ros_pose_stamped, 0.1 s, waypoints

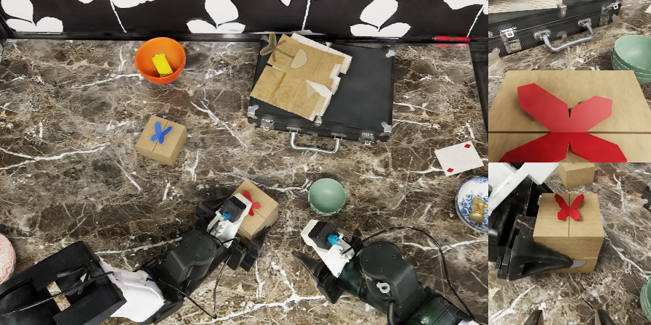R 201 -92 110, 55 68 -48, 78 -63 -1, 36. L 276 12 53, 72 -58 -38, -63 -77 -1, 92. Camera -1 -3 939, 40 2 -92, 1 -100 -2
right_pose: {position: {x: 0.2014, y: -0.0924, z: 0.1102}, orientation: {x: -0.778, y: -0.370, z: -0.458, w: 0.221}}
right_gripper: {position: 0.0359}
left_pose: {position: {x: 0.2756, y: 0.0120, z: 0.0533}, orientation: {x: 0.782, y: -0.282, z: 0.524, w: 0.185}}
left_gripper: {position: 0.0916}

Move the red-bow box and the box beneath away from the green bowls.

right_pose: {position: {x: 0.2011, y: -0.0917, z: 0.1107}, orientation: {x: -0.777, y: -0.369, z: -0.458, w: 0.222}}
right_gripper: {position: 0.0362}
left_pose: {position: {x: 0.2765, y: 0.0121, z: 0.0487}, orientation: {x: 0.777, y: -0.282, z: 0.530, w: 0.190}}
left_gripper: {position: 0.0923}
